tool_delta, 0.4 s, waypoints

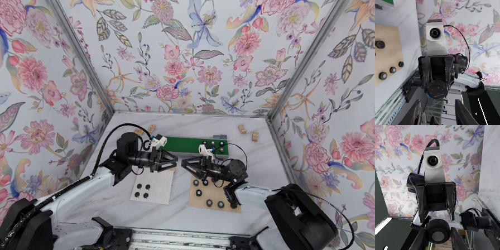R -9 568 286, -97 -14 19, -15 99 -4, 30. L -58 559 290, 99 16 -3, 16 -99 -2, 43. Camera 809, -1 76 65, 100 1 0

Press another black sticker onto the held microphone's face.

R499501500499500500489 L499497499500499498501
